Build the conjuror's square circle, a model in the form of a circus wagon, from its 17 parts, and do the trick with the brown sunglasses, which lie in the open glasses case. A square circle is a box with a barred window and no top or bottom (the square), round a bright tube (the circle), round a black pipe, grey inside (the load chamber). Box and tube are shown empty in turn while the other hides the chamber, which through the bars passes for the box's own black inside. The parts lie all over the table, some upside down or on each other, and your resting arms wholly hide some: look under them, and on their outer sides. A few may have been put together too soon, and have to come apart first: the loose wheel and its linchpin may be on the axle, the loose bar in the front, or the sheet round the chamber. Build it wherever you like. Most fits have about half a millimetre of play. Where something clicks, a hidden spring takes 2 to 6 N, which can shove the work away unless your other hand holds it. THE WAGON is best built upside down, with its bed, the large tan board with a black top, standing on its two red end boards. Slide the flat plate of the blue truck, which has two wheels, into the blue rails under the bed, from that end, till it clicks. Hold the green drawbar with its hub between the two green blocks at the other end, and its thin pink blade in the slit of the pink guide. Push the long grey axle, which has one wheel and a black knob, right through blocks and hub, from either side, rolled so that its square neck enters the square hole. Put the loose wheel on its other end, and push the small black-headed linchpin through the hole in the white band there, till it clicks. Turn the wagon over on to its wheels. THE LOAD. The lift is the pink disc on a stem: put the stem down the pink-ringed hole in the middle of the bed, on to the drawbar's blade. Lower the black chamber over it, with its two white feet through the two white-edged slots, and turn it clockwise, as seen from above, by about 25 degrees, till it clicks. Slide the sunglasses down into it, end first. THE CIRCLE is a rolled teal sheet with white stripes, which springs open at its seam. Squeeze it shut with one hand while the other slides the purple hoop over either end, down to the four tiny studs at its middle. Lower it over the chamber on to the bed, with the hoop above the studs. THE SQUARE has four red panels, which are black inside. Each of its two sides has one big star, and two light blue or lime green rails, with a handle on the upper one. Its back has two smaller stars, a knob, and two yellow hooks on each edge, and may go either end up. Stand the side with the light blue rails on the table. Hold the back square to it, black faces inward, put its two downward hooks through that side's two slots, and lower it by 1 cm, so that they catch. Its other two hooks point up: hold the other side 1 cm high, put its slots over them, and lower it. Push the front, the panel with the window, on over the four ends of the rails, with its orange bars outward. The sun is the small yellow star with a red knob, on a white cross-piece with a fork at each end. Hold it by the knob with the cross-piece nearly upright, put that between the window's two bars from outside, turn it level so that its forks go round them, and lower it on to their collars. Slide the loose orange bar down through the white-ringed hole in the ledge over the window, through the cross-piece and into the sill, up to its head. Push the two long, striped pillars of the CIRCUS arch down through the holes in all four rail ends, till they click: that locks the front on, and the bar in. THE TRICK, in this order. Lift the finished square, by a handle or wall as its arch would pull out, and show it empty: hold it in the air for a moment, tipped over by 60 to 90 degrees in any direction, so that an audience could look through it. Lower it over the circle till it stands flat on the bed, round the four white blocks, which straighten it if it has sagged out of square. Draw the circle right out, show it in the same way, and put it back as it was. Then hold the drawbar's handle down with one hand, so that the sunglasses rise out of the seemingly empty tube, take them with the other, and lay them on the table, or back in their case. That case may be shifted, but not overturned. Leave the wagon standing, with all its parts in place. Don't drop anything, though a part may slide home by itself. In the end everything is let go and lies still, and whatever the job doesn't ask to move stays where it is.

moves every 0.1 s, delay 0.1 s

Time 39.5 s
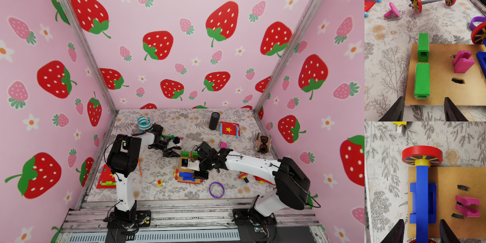C548 R522696334454588504508500600045 L505699369586551492491500400049

hold
hold
L500502500
L500502500
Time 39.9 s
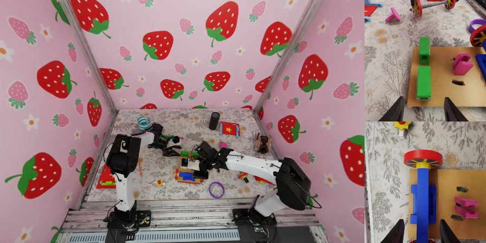C548 R521695334453588504508500600045 L505698369586550492490501400049

L500502500
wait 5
R512493504499506503500 L501497501494496501500
R525486508497512505500 L502492502488492502500
R525487507497512505500 L502492502488491502500
R530491505494514505500 L502489503485489503500
R534498502491515505500 L501486504483486504500
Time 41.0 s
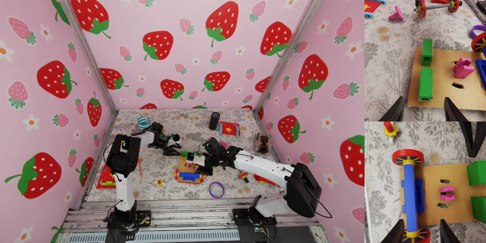C548 R527689339447584511518498598045 L506697370586550493496492400049

R541503502489518506494 L501483506481484504500
R543502504490519507494 L501482507480482505500
R540503503490519509494 L501485508479482506500
R539505503490518509500 L501488507478481506500
